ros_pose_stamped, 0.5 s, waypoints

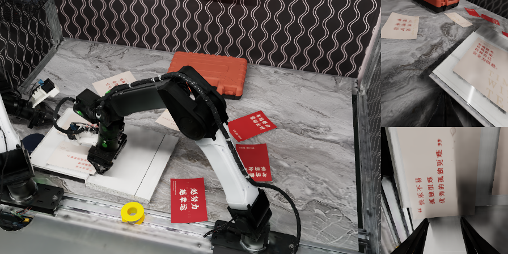R 131 125 48, 1 24 -97, 100 -9 -1, 57. L 285 345 24, 35 -75 -56, -82 -54 20, 0. Camera -569 -286 938, 70 17 -70, 23 -97 0
right_pose: {position: {x: 0.1309, y: 0.1255, z: 0.0477}, orientation: {x: -0.732, y: -0.671, z: -0.086, w: 0.087}}
right_gripper: {position: 0.0565}
left_pose: {position: {x: 0.2848, y: 0.3454, z: 0.0238}, orientation: {x: 0.800, y: -0.377, z: 0.361, w: 0.297}}
left_gripper: {position: 0.0000}

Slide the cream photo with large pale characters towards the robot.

right_pose: {position: {x: 0.1322, y: 0.1368, z: 0.0487}, orientation: {x: -0.731, y: -0.671, z: -0.087, w: 0.088}}
right_gripper: {position: 0.0561}
left_pose: {position: {x: 0.2847, y: 0.3453, z: 0.0238}, orientation: {x: 0.800, y: -0.377, z: 0.360, w: 0.298}}
